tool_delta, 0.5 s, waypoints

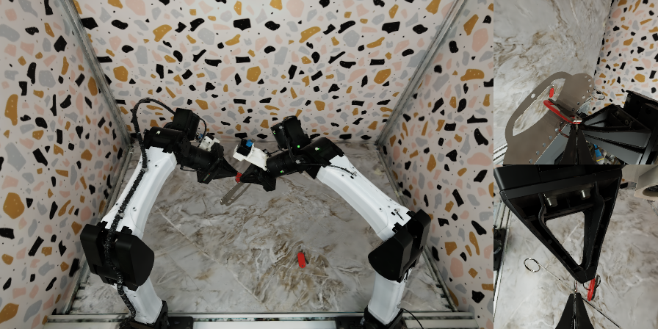R 8 597 445, -77 63 8, 15 5 99, 2. L -24 583 458, 78 62 13, 59 -78 19, 2. Camera 875, 2 77 64, 100 -2 0

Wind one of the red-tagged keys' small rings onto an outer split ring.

R500499500499500500498 L498500500500500500498
